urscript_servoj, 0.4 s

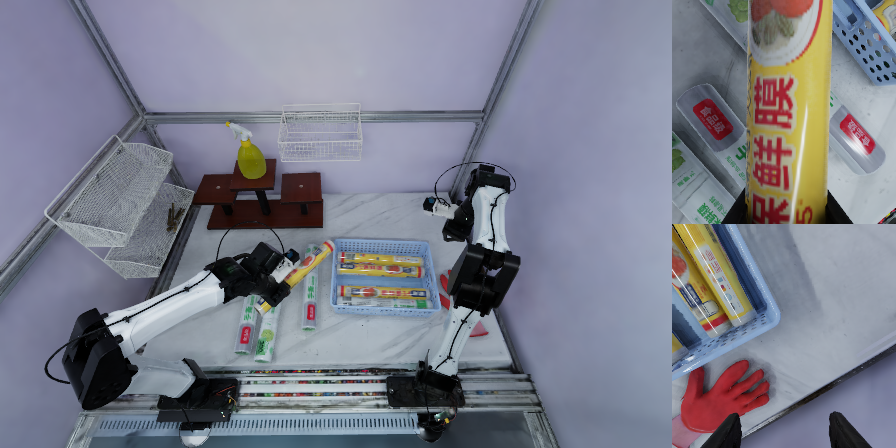R joints -20 116 118 -81 -8 -80, 407 -426 193, 20 7 -98, 85 -50 14, 54. L joints -41 80 59 -44 -1 0, 246 89 134, 31 -26 -91, -66 -75 -1, 37. Camera -119 -71 884, 63 0 -78, -1 -100 -1
servoj([-0.3533, 2.0306, 2.0529, -1.4095, -0.1410, -1.3965]) # right
rq_move(101) # right
servoj([-0.7221, 1.3916, 1.0293, -0.7760, -0.0213, 0.0001]) # left
rq_move(149) # left

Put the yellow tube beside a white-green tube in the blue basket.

servoj([-0.7680, 1.6263, 1.2662, -0.7701, 0.0955, 0.2149]) # left
rq_move(255) # left
